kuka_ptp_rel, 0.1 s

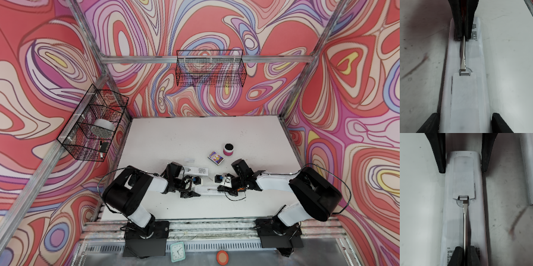R joints 38 87 29 -1 -34 -40, 180 -48 32, 1 71 -70, 100 -4 -2, 4. L joints -29 92 22 12 47 50, 181 66 21, -2 -81 -58, -100 3 -1, 49. Camera -141 57 891, 64 -1 -77, -2 -100 -1

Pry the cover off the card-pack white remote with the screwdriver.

R: PTP_REL {A1 -0.23, A2 0.06, A3 -0.37, A4 0.78, A5 -0.50, A6 0.24}
R: GRIP(0.0)
L: PTP_REL {A1 0.00, A2 -0.11, A3 0.03, A4 -0.14, A5 0.00, A6 0.00}
L: GRIP(8.4)
